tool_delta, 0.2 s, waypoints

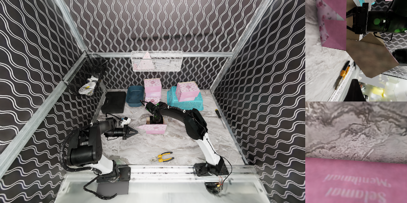R 22 784 385, -9 100 -2, 100 9 2, 0. L -114 686 283, 96 27 11, 26 -96 7, 0. Camera 799, 0 78 63, 100 0 0

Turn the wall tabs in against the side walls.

R500509505496500502500 L535518500494493505500
